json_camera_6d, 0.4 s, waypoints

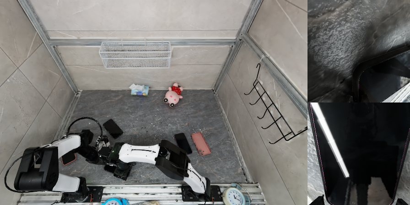R -149 371 807, 1 65 76, 31 -73 61, 72. L -282 348 840, 51 68 53, 80 -16 -58, 12. Camera 888, 0 -64 -77
{"right": {"position": [-0.149, 0.371, 0.807], "rotation": [-0.950, -0.229, 0.210, 0.311, -0.727, 0.612], "gripper": 0.072}, "left": {"position": [-0.282, 0.348, 0.840], "rotation": [0.312, -0.719, 0.621, 0.799, -0.156, -0.581], "gripper": 0.012}}

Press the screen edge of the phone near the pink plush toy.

{"right": {"position": [-0.149, 0.371, 0.807], "rotation": [-0.950, -0.229, 0.210, 0.311, -0.727, 0.612], "gripper": 0.072}, "left": {"position": [-0.283, 0.343, 0.842], "rotation": [0.311, -0.725, 0.614, 0.803, -0.145, -0.578], "gripper": 0.011}}
